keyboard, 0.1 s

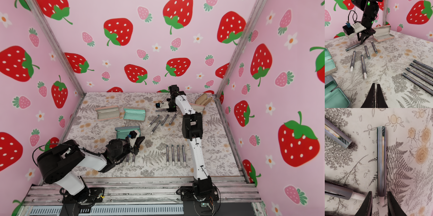R 68 856 716, -24 92 32, -11 -35 93, 24. L -96 778 417, 71 19 68, 69 -1 -72, 3. Camera 893, 2 76 65, 100 -3 0

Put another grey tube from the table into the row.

R> a1 f3 w4 x1
